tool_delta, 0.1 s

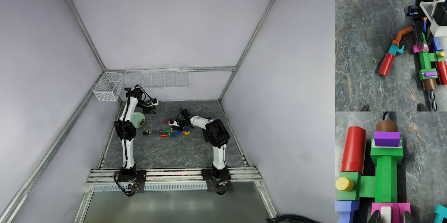R 39 840 470, -72 70 -1, -5 -4 100, 23. L -119 678 548, 71 71 4, 1 5 -100, 41. Camera 889, -1 78 62, 100 1 0

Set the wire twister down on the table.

R522491470504501502501 L500500500500500500501
